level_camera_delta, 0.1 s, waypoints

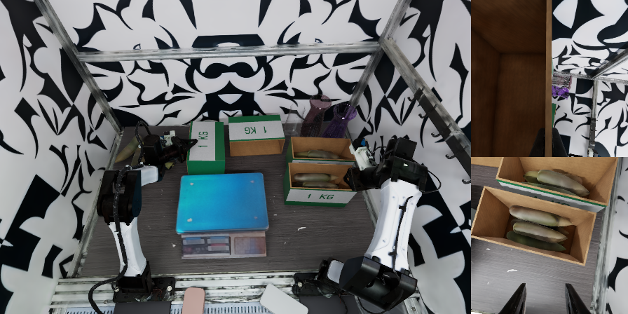R 365 688 394, -10 87 48, 98 0 19, 36. L -180 809 640, 78 16 61, 8 -98 16, 4. Camera 959, -1 82 57, 100 1 0

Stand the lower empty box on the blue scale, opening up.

R500500500499499501501 L520420450505517530496
